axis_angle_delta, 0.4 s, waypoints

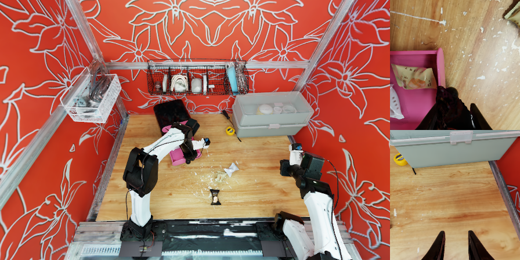R 265 -363 162, 76 -8 -64, -10 -99 1, 31. L 339 92 100, 7 -17 -98, -94 -34 -1, 35. Camera -122 69 874, 64 0 -77, 0 -100 -1

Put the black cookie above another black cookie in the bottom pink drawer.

right position: 0.0 0.0 0.0; rotation: 0.43 0.90 -0.07 0.1; gripper: 3.0
left position: 6.8 7.1 -2.0; rotation: -0.76 -0.62 0.21 2.0; gripper: 3.4
